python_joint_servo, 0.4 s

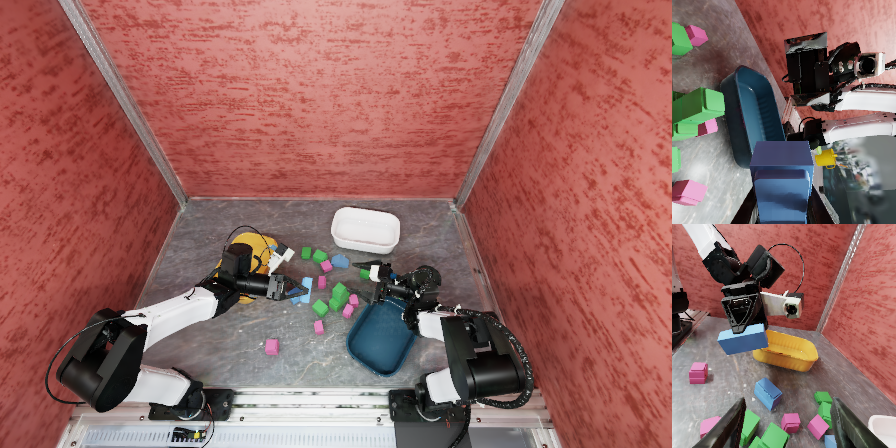R joints 7 85 21 68 -68 -11, 269 -114 205, 25 97 0, 93 -24 26, 62. L joints -25 82 39 14 64 -39, 236 23 192, -4 -97 -22, -42 -19 89, 31. Camera -114 -64 906, 63 0 -78, 0 -100 0
right.servo_j([0.128, 1.481, 0.361, 1.192, -1.193, -0.186])
right.gripper.move(0.062)
left.servo_j([-0.441, 1.440, 0.683, 0.250, 1.111, -0.681])
left.gripper.move(0.031)

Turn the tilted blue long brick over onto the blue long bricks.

right.servo_j([0.005, 1.508, 0.388, 1.167, -1.200, -0.134])
left.servo_j([-0.416, 1.489, 0.878, -0.298, 1.076, -0.277])
left.gripper.move(0.000)
